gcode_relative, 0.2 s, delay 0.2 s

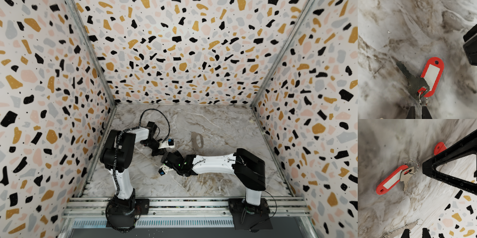R 246 74 75, 69 17 -70, 53 54 65, 12. L 282 132 31, -12 -60 -79, -99 2 14, 8. Camera -144 77 874, 64 -3 -76, -1 -100 3

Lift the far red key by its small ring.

T1 G91 G1 X0.0 Y0.0 Z0.0 A0.0 B0.0 C0.0 S12.7
T2 G91 G1 X-0.6 Y0.2 Z-0.7 A-0.4 B0.0 C0.2 S6.6
